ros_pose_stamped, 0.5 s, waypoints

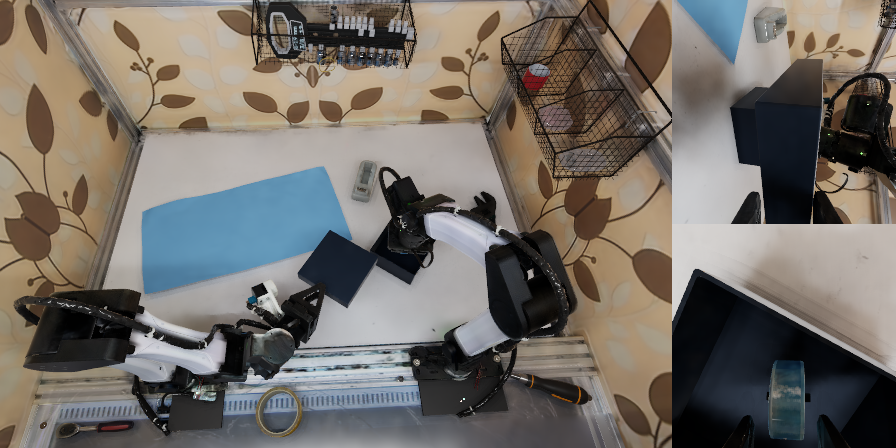R 276 -221 49, 24 -4 -97, -13 -99 1, 34. L 129 -4 135, 79 -58 -20, 16 -12 98, 28. Camera -140 -21 875, 51 -3 -86, -5 -100 1
right_pose: {position: {x: 0.2761, y: -0.2209, z: 0.0495}, orientation: {x: 0.990, y: -0.066, z: 0.120, w: 0.013}}
right_gripper: {position: 0.0338}
left_pose: {position: {x: 0.1293, y: -0.0037, z: 0.1346}, orientation: {x: 0.690, y: 0.351, z: 0.288, w: 0.563}}
left_gripper: {position: 0.0283}

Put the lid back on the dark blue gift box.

right_pose: {position: {x: 0.2782, y: -0.2227, z: 0.1150}, orientation: {x: 0.991, y: -0.058, z: 0.124, w: 0.013}}
right_gripper: {position: 0.0342}
left_pose: {position: {x: 0.1293, y: -0.0039, z: 0.1351}, orientation: {x: 0.691, y: 0.351, z: 0.288, w: 0.563}}
left_gripper: {position: 0.0225}
